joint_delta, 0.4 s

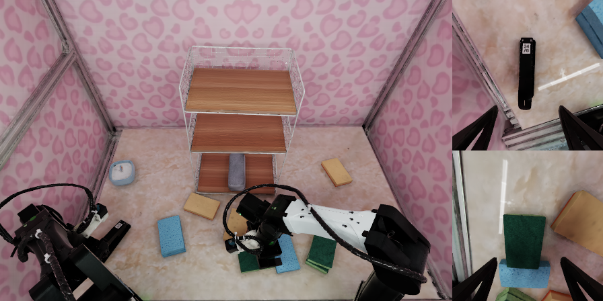R joints 53 98 64 -50 -6 -49, 175 -40 57, -4 13 -99, 98 21 -2, 93. L joints 51 75 50 -60 14 76, 172 454 97, 24 -8 -97, -41 -91 -3, 94. Camera -111 55 885, 64 0 -77, 0 -100 -1

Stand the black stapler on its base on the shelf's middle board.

R512461470528484551501 L534525520483520555501
